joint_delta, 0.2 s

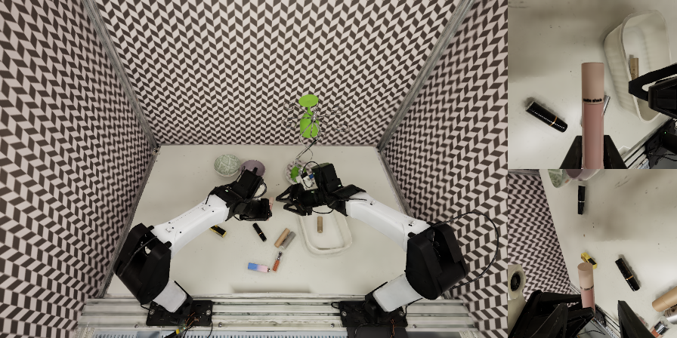R joints 27 91 62 -20 -37 58, 315 -30 157, 19 78 -59, -19 -56 -80, 49. L joints -38 89 66 -35 16 -33, 278 28 139, 22 -53 -82, -22 -84 49, 17. Camera -115 70 877, 63 0 -78, 0 -100 0

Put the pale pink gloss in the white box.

R526563529560521529500 L499503501499498501483
